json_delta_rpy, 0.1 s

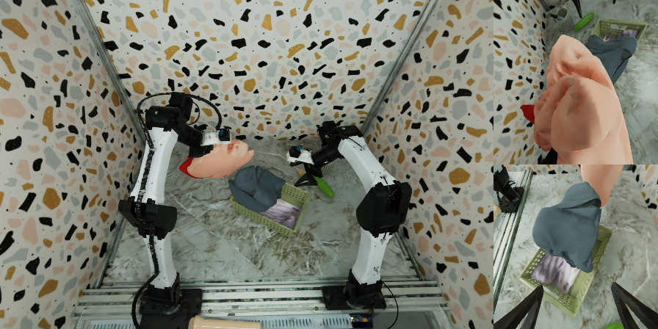R 375 -133 208, -3 68 -74, 100 1 -3, 93. L 405 157 316, 29 -55 -79, -94 1 -35, 12. Camera -125 62 875, 64 -2 -77, -2 -100 0

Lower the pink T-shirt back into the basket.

{"right": {"position": {"x": 8.2, "y": 11.2, "z": -1.7}, "rotation": {"roll": 0.5, "pitch": 1.2, "yaw": 1.5}, "grip": 1.00}, "left": {"grip": 0.00}}
